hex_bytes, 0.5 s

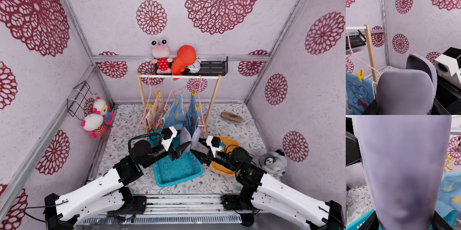R 104 592 314, -86 2 51, 51 -1 86, 62. L 43 517 311, 85 -4 53, 53 1 -85, 61. Camera 896, 0 76 64, 100 0 0

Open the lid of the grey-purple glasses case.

80080080080080080062B8027FB7F280180F7F0209
